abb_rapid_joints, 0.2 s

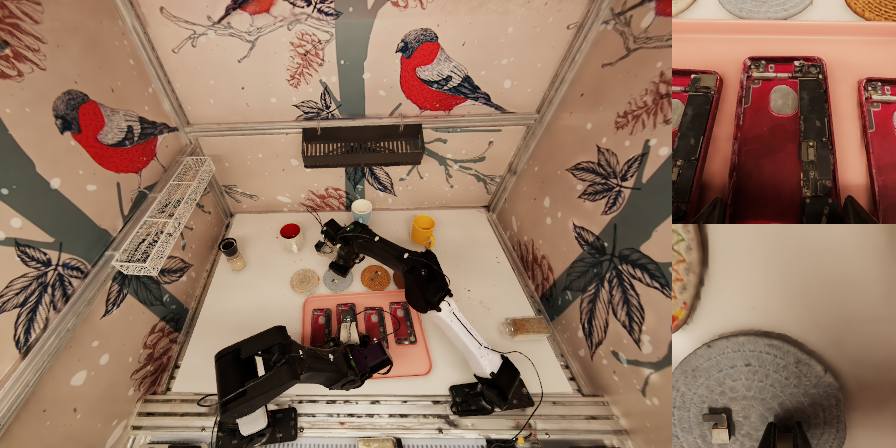R joints 38 151 139 -67 -2 -12, 425 39 22, 11 15 -98, 77 -64 0, 10. L joints -74 99 39 -9 -43 -63, 195 44 18, 72 -4 -69, -4 -100 0, 66. Camera -104 80 863, 67 -4 -74, -11 -99 -4
T_ROB_R: MoveAbsJ [38.3,150.8,138.6,-66.7,-1.8,-12.2], vmax, fine, tool0;
T_ROB_R: g_MoveTo 9.8;
T_ROB_L: MoveAbsJ [-74.0,99.2,38.7,-9.4,-42.9,-63.5], vmax, fine, tool0;
T_ROB_L: g_MoveTo 65.8;

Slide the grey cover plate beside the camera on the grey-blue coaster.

T_ROB_R: g_MoveTo 22.1;
T_ROB_L: MoveAbsJ [-74.2,99.7,39.4,-10.4,-42.8,-63.7], vmax, fine, tool0;
T_ROB_L: g_MoveTo 78.4;
